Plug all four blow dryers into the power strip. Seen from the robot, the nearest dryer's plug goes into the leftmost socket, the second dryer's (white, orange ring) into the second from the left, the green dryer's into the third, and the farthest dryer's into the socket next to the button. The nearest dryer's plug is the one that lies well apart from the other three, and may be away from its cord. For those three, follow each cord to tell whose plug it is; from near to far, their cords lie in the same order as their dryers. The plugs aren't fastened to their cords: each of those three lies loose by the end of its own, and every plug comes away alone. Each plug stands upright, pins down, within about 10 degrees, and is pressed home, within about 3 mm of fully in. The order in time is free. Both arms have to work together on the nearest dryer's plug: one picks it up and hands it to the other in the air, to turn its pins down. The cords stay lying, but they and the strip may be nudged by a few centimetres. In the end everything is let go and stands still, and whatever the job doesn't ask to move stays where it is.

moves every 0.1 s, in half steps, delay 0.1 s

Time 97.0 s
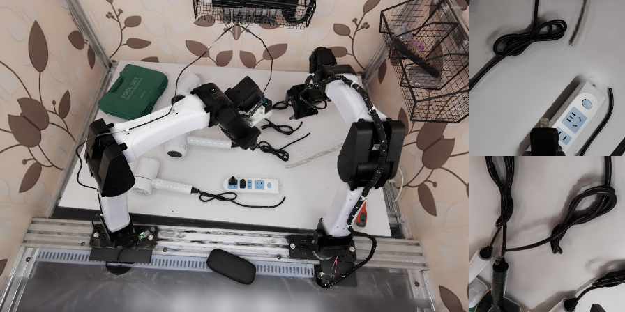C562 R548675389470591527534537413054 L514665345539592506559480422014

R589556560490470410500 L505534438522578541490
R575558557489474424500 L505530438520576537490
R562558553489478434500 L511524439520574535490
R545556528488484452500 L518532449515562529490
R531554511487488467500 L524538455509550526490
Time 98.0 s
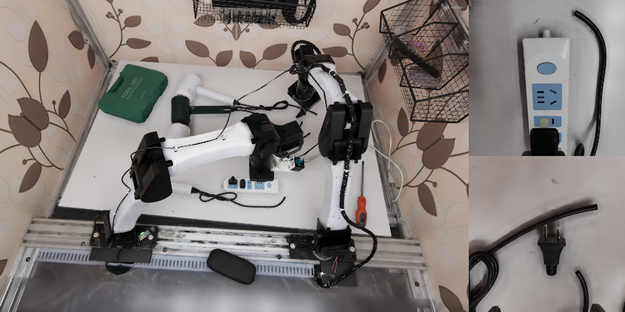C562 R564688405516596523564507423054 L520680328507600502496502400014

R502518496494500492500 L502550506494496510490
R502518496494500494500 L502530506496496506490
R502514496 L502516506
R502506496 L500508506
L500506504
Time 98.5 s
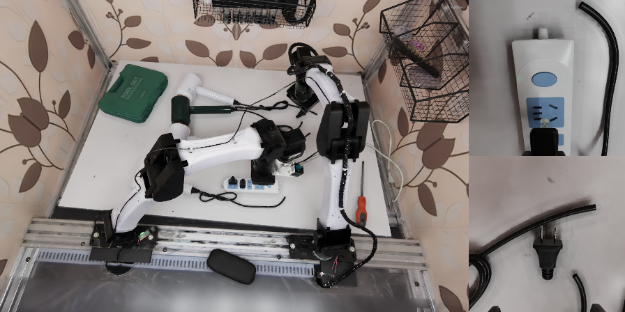C562 R564690404519596520564503423054 L521687328501600500495500400014

L500506504
L498508504
L498510504
L498508504
L498504504
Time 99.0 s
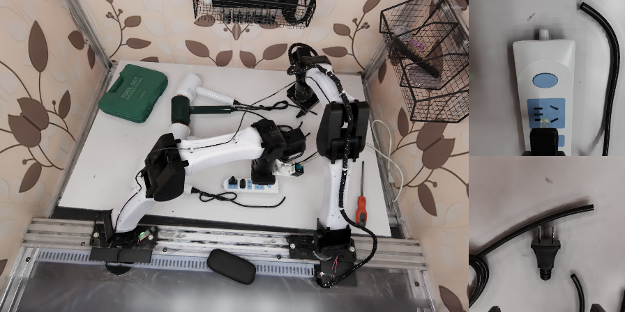C562 R564690404520596520564503423054 L521688328501600500495500400014

hold
hold
hold
hold
L502504504
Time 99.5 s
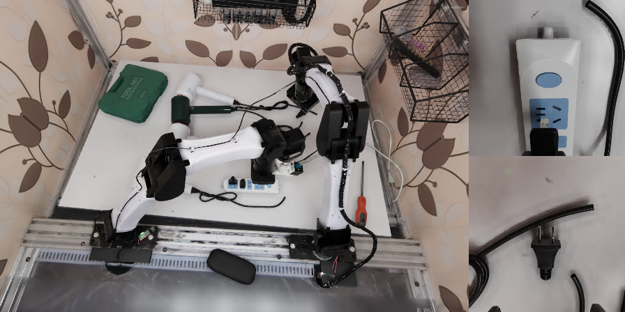C562 R564690404520596520564503423054 L521688329500600500497500400014

L504510508
L504510508
L504510506
L504506504
L504502502
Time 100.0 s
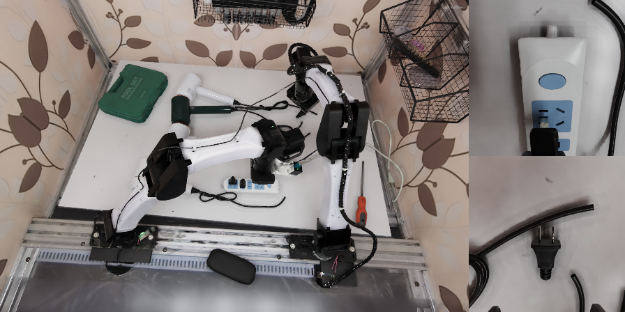C562 R564690404520596520564503423054 L520690329499600499497499400014

L504502502
L504502502
L504502502
hold
hold
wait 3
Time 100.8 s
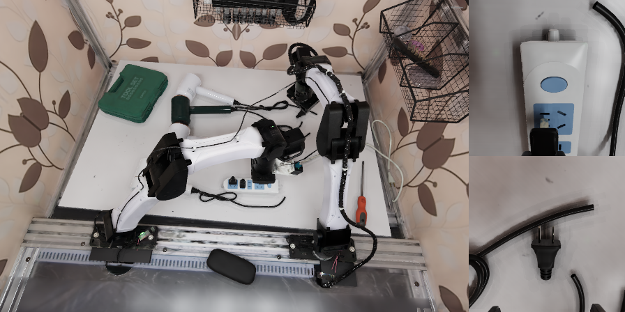C562 R564690404520596520564503423054 L521690330500600500497500400014

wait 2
L496512500498500502490
L496522500498500506490
L496528498496500506490
L494530496496500508490
L494524496496500506490
L494520496498500506490
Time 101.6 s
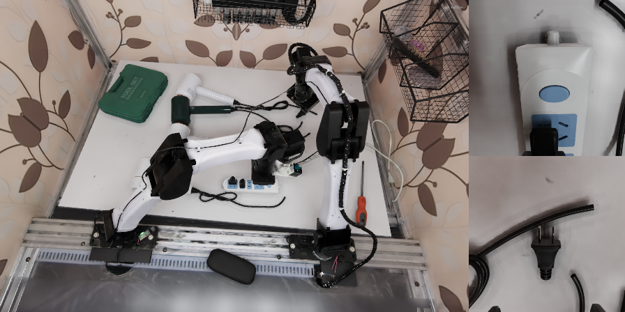C562 R564690404520596520564503423054 L521693330498600499497499400014

L496522498498500506490
L496532498498500506490
L500550498500500508490
L502570500500500510490
L502568498500498510490
L502566498500498510490
L502558498500500508490
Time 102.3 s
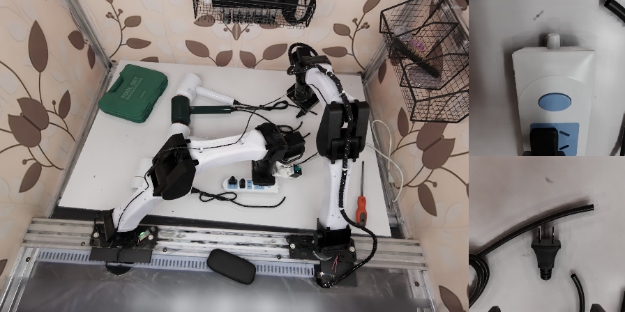C562 R564690404520596520564503423054 L521695330497600499497498400014

L502558498500500508490
L502558498500500508490
L502558498500500508490
L502558498500500508490
L502558498500500508490
L502558498500500508490
L502558498500500508490
L502558498500500508490
L500558498500500508490
L502558498500500508490
L500500500500500500490
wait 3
L506502504502500498514
L512502505504500494509
L522480509507500484508
L525458511511498475500
R498500496498498502500 L512412507514488463500
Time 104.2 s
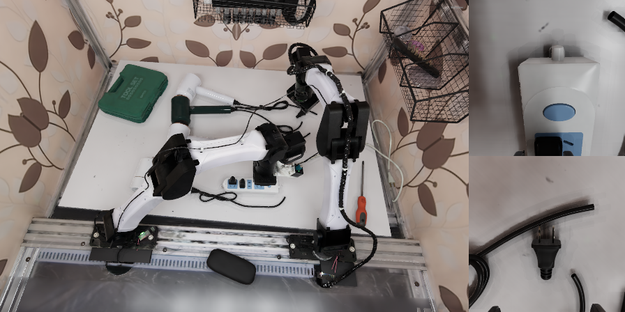C562 R564690404520596520564503423054 L523696331500600500497500400023

R496502492496496502500 L504358506520476449500
R504516498492496504494 L497332522519452441506
R512530505488496507494 L496338540517432439506
R527554523486498507490 L488382555508416446505
R537588532482500505493 L481422559498408454500
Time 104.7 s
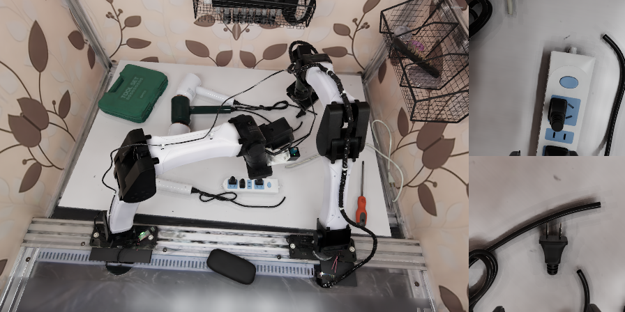C562 R563688406516596522565506424047 L520678333523597511518506402029

R537606514476502501500 L479438559492406456500
R526604495474500499500 L483432559492406454500
R513580485478498499500 L483418559492406448500
R506560492484496501500 L483408559494406444500
R506548494488498501500 L479408559494410444506
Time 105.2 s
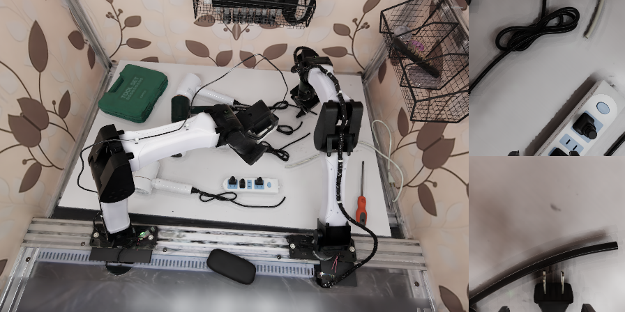C562 R568700410516598514563502422042 L515671343533592522568493427030

R508544492488498499500 L479410559494412444506
R507542488488498499500 L483426557496426448505
R507540488488498499500 L486438553498438454500
R507540488488498499500 L496464542498456466500
R507540488488498499500 L504480534501470476500
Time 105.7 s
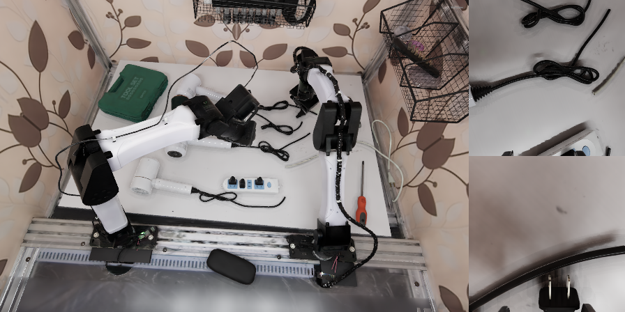C562 R568701411515598514563502422042 L511664353541585534589471466037

R507534488490498498500 L505482522503482482500
R504522490494498500500 L505482512503488488500
R502508494 L504482508506492490500
R502504496 L504480508506494492500
L502480506506494492500
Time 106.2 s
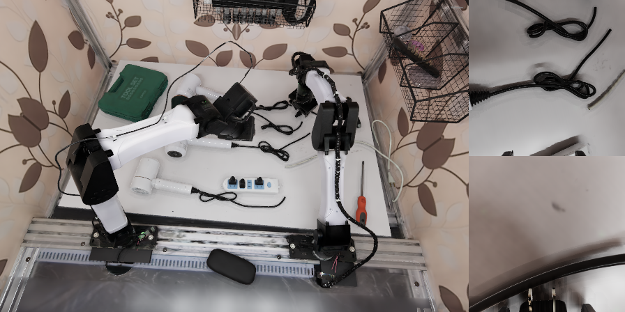C562 R568706410515598510564498423042 L512664356542583536590465474037

L502480506506494492500
L500482504506496494500
L500482502504498496500
R500496500 L500480500
R500494502 L500480498
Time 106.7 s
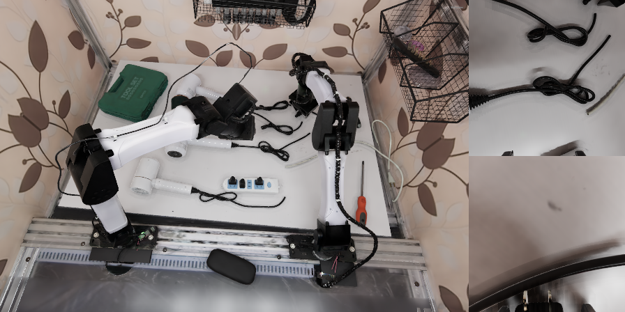C562 R568707409515598509564497423042 L512664357543582538590464476037

R500494502 L500482498
R500494502 L502488498
R500494502 L502496500
R500494502
R500496502
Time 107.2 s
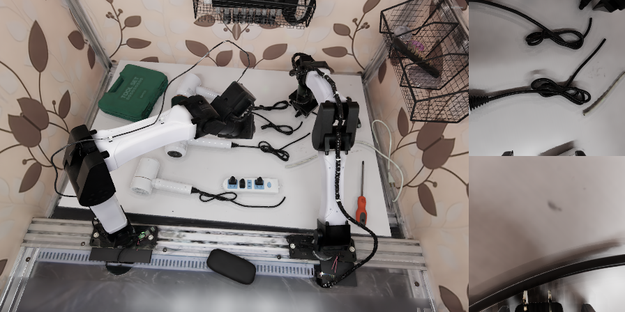C562 R568707409515598509564497423042 L512662357544581539590463475037

R500496502500500500474
R500496502500500500474
R500496500500500500486
R500496502502500500490
R500496502502500500490
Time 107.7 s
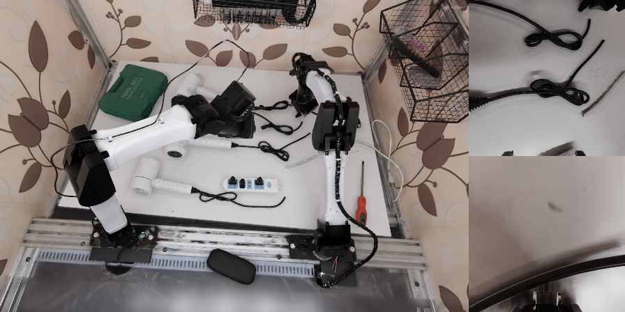C562 R568707409515598509564498423027 L512661357544580540590463475037

R500496500500500498490 L500506498
R500496500 L500506498
R500496500 L500506498
R500496502 L500506498
R500496502 L500504498
R502496502 L502504498
R502496502 L502504500
R502496502 L502504500
L500506500
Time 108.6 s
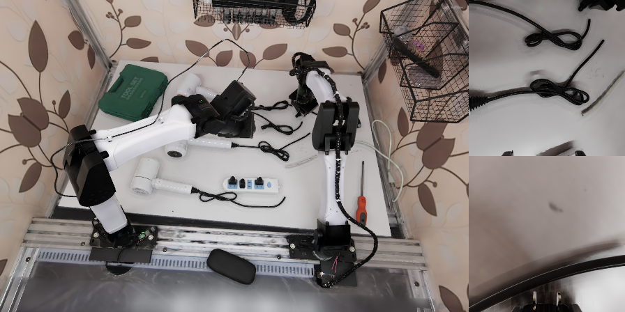C562 R568706409515598510564498423027 L512661357544581539590463475037

L500506500
L500506500
L500506500
L500506500
L500504500
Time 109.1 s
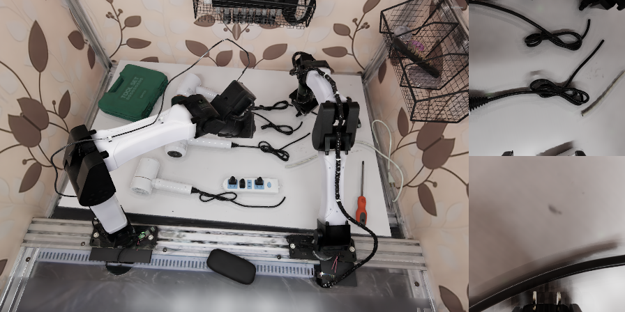C562 R569706410516598510564498423027 L512661357544581539590463475037

L500504498
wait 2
R495490512510500502490
R489476527520502501490
R483452519530502503490
R479424513538504506490
R458398496545508518490
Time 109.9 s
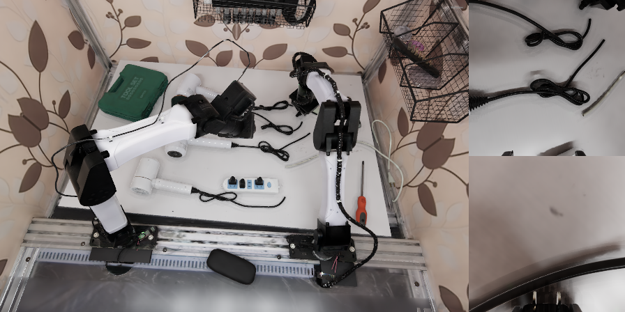C562 R569705409516598514563501423027 L512661357544581539590463475037

R442386493551510530490
R419406476546514550490
R404428464537516566490
R394452459527516577490
R388460455520514583490
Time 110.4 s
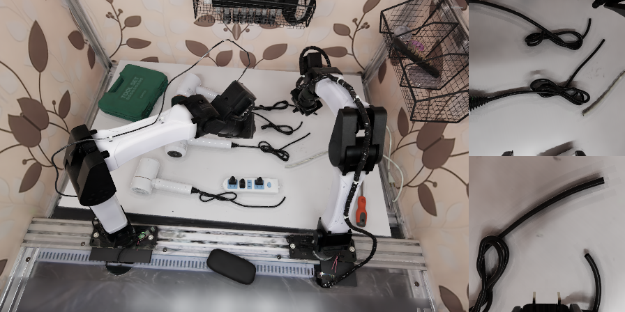C562 R560687400499594534553530421027 L512661357544581539590463475037

R384460451514510587490
R382452449512508590490
R380444447508506592490
R379442445504502592490
R381442441500496590490
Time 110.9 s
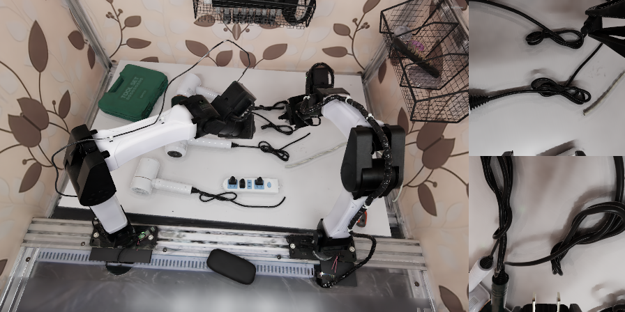C562 R544682387461583540525551418027 L512662357544581539590463476038

R383442437496492588490
R391448435492488580490
R397450433489486575490
R411458440491484562490
R425464445490484552490
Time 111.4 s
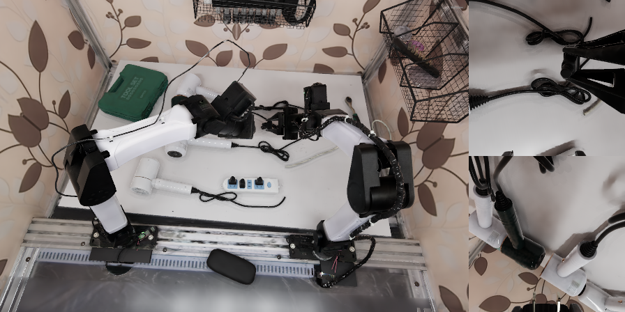C562 R527678373429562534501550413027 L512662357544581539590463476038

R442468461494484540490
R455474468497486530490
R467476477501488522490
R475480481503490518490
R481482487505492514490
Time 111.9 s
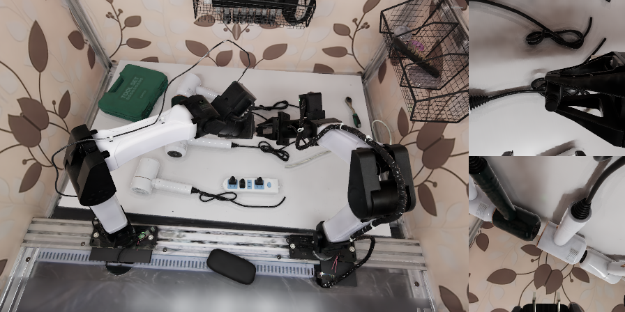C562 R520676368419552528497544410027 L512662357544581539590463476038

R483484487505492512490
R485484487505492512490
R485484487505490512490
R487486489504492510490
R490490492504494506490
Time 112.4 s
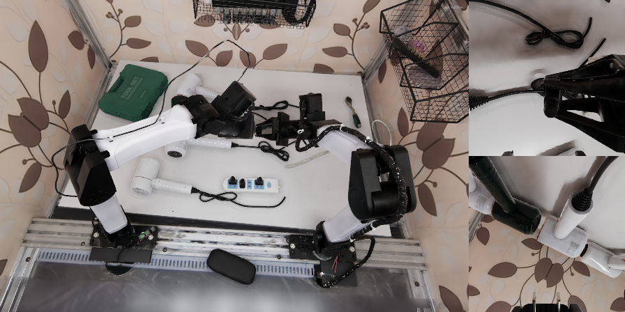C562 R519674367417548527496545411027 L512662357544581539590463475038

R494496494
hold
hold
hold
hold
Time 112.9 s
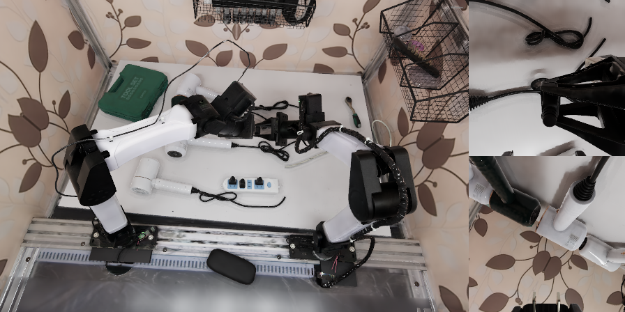C562 R517673366415546526497546411027 L512662357544581539590463475038

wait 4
L517508513498504494496
L535518524495508488500
L541536530496508490500
L540552534496506494500
L531548531498504498500
L527538525500502500500
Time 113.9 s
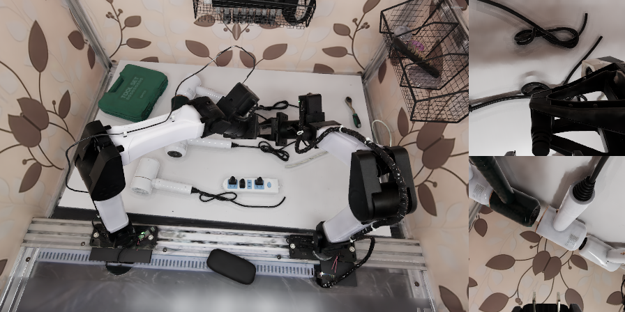C562 R517673366415546526497546411027 L517668359547581535588460474034

L517520521
L513512517
R496492500 L509508516
R496492500 L509508516
R496492500 L509506516
R496492500 L509508516
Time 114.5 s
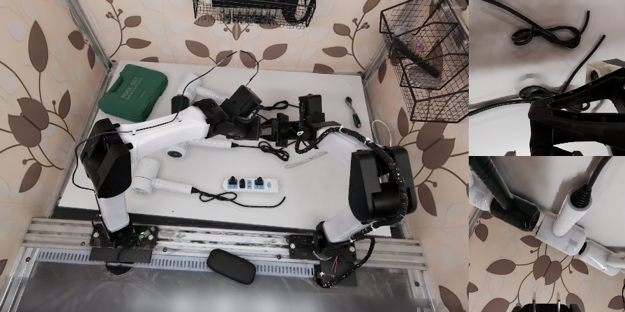C562 R518675366416547527497545411027 L518671360548581534588460474034

R496492502 L507506512
R498494504 L502498506
R500496506 L500494500
R500496506 L498494500
R500498506 L498496498
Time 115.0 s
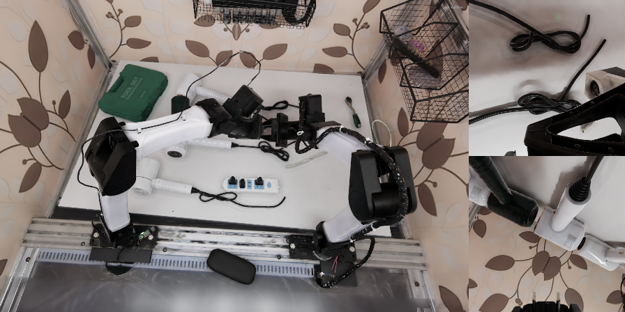C562 R518674366415546526497545411027 L520672362548581535588460473034

R500498506 L498496498
R500500504 L498498498
hold
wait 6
L498500496498500500466
L498500498498500500466
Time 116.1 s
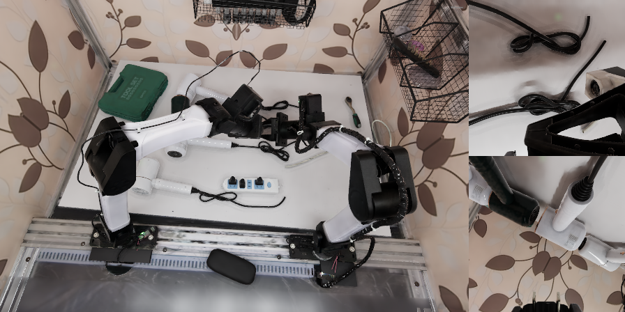C562 R517673366415546526497546411027 L519672363547581535588460474024

L502498496498502498487
L502498496500502498487
L502498496500502498487
L502498496
L502498496
L502498496
L502498496
L502498496
hold
R502504492496498498514 L496502494496500502490
R501508484494494498514 L492506490494498504490
R514506465490490498517 L469504471484494511490
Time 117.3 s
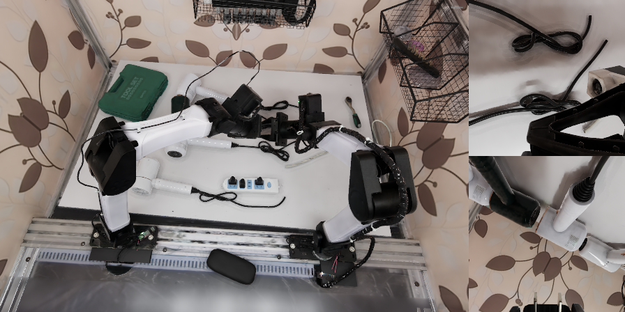C562 R517673366415546526498546411034 L519673362548581534587460473014

R528504447486486497508 L446498458479486517490
R560480451490488500511 L438490421469480525490
R584450464496492502508 L441480389461476530490
R594436488500496506500 L464486361460476536490
R586438496500496508500 L480492355460478540490
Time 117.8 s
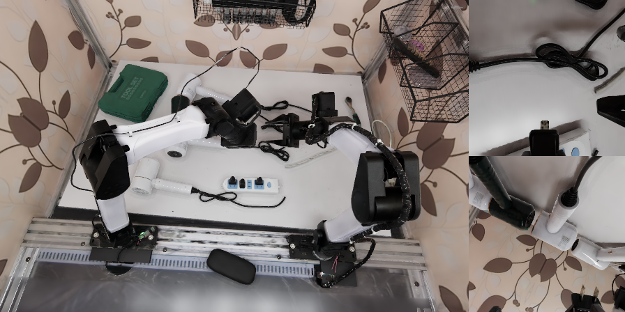C562 R529671365417549526499545411053 L513672348538591520592465484014

R560460489496496508500 L494508374468482541490
R539482484492496508500 L503534396474486543490
R513502475486494509500 L496572444480486543490
R499504476486492511500 L483592477486486543490
R493502478488492511500 L478590501492488536490
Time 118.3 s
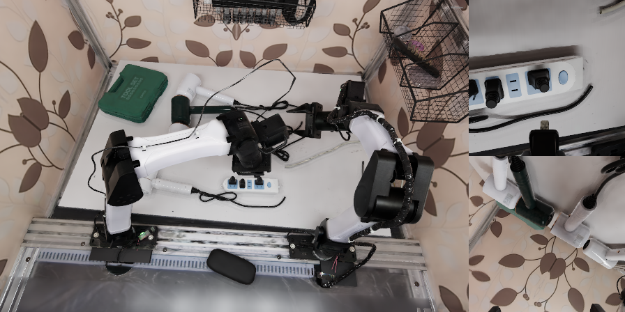C562 R542663368418548531497550414053 L518673325521598503597479491014

R491502482488494511500 L483578515495490532490
R491500482490496508500 L487566519497492526490
R491500484490496508500 L489558521499492524490
R493500486490496508500 L487542519501494518490
R496502490492498506500 L487526519503494516490
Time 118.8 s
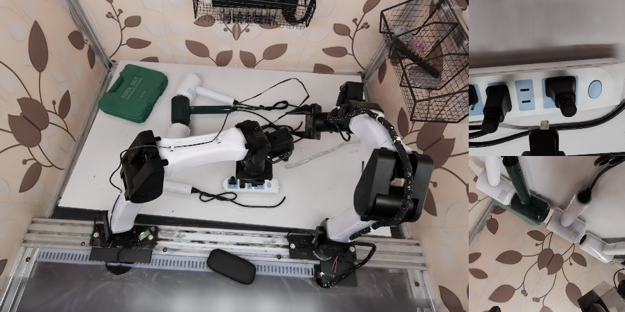C562 R541663366416547528498548412053 L517685324509600498599491494014

R498502494 L485516519505494512490
L485516519505494512490
L485516517505494512490
L485516517505494514490
L485516517505494512490
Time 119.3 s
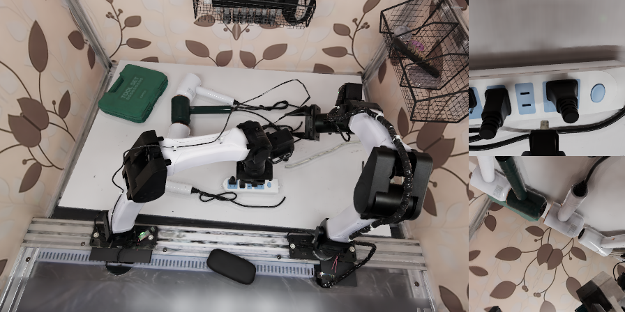C562 R540663365415545526498546411053 L517686324508600497600492495014

L487512513504496510490
L490506508502498506490
L494500504
hold
hold
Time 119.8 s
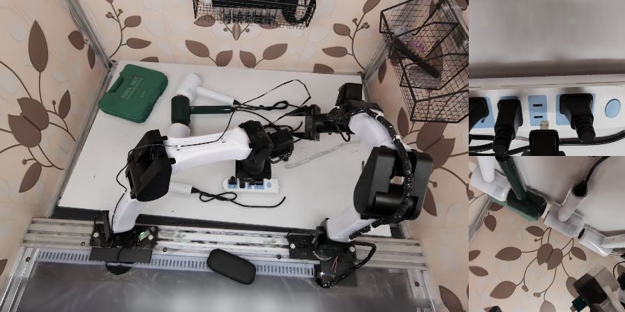C562 R540663365415545526498546411053 L515688326503600499600497497014

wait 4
L498508500
L494516502
L494520502
L494522500
L498516498
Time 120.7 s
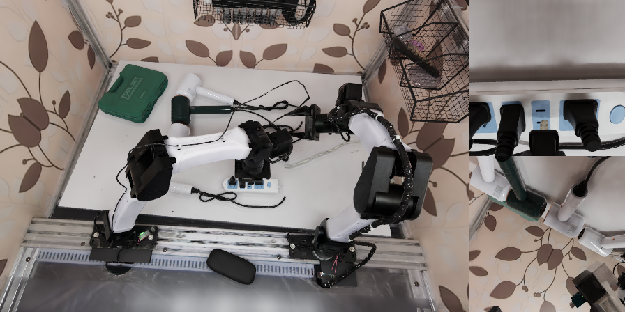C562 R540663365415545526498546411053 L515689327503600499600497497014

L500512498
L500510498
L498508496
L498508496
L496508496
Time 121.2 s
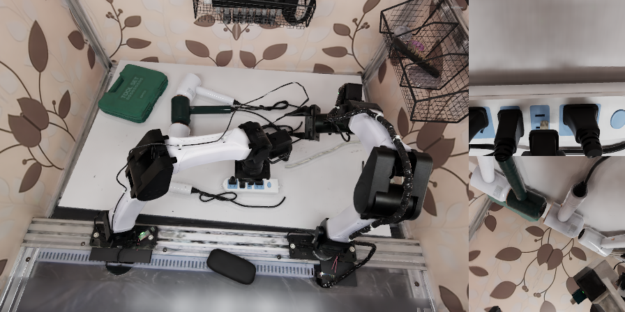C562 R540663365415545526497546411053 L515690327503600499600497498014

L496508496
L498504496
hold
L502494498
L502494498
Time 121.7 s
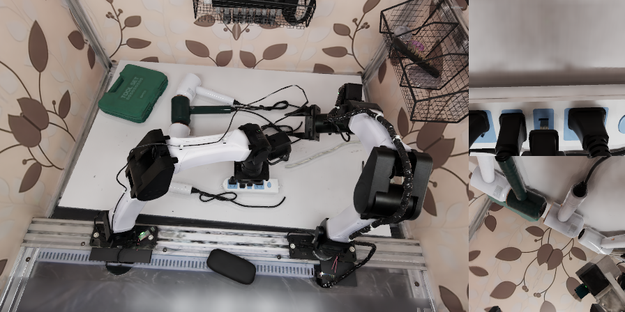C562 R540663365415545526497546411053 L514692327503600499600497497014

L500494498
L500494498
L500494498
L502494498
L502492500
L502492500
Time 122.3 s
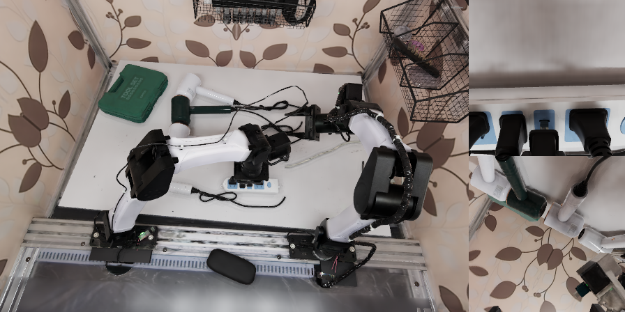C562 R540663365415545526497546411053 L514692327502600499600498497014

L502486500
L502480500
L504482500
L504486500
L506486500
L506486500
L506486500
L506486500
L506486500
L504488500
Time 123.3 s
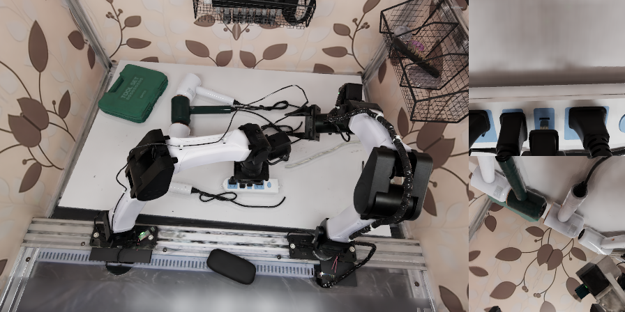C562 R540663365415546526497546411053 L514692327503600499600497497014

L502494500
hold
hold
hold
hold
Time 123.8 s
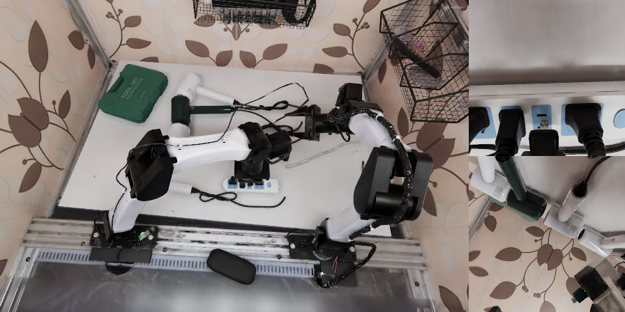C562 R540663365415546526497546411053 L515691327503600499600497497014

L500510498498498502490
L500520498498498506490
L498528498496500506490
L496536498496500508490
L494544496494500510490
L494550496495498512490
L494558496497498512490
L494566498496500510490
L496576500498500506490
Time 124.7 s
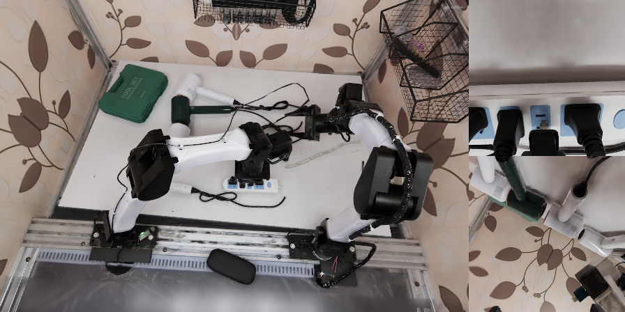C562 R540663365415546526497546411053 L515691327503600498600497497014

L496588500500498504490
L496580498
L494578498498500508490
L494578500496500510490
L494578500497498512490
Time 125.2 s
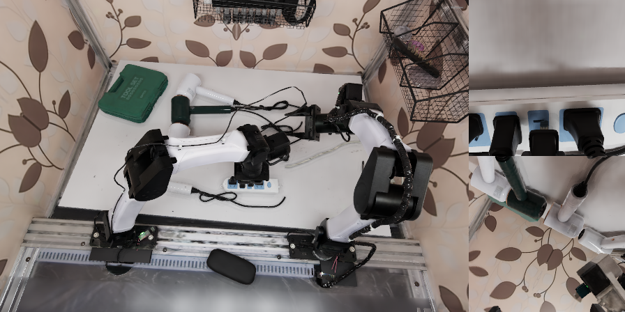C562 R540663365415546526497546411053 L515692327505600499600495497014

L494578498497500512490
L494578498497500512490
L494578498496500510490
L494578498496498510490
L494578498497498512490
L494578498497500512490
L494578498497500512490
L494578498496500510490
L494578498497498512490
L500500500500500500490
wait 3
L502496500
L502488502
L502480500
L500476500
L498484498
L496492498
L494498496
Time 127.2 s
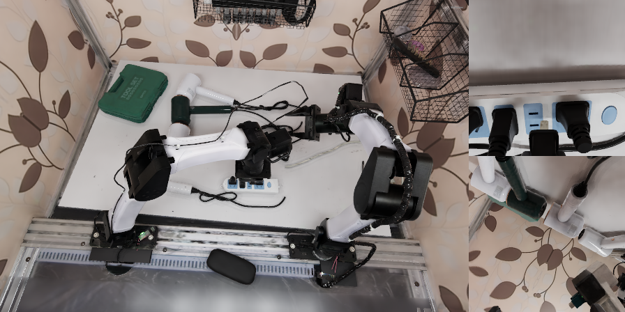C562 R540663365415546526497546411053 L516689327506600500600494497014

L496500498
L496500498
hold
hold
hold
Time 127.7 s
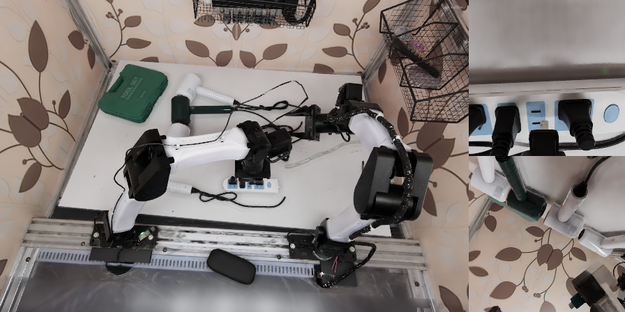C562 R540663365415546526497546411053 L516689327506600500600494497014

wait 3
L492506498
L486512499
L488516499
L496516500
L502516504
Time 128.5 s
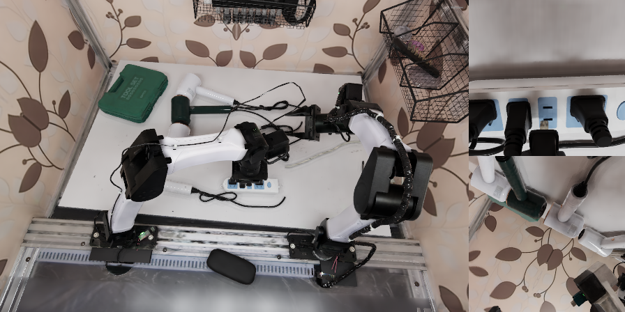C562 R540663365415546526497546411053 L513689326504600499600496497014

L504514506
L504510504
L504508504
L502508504
L502508504
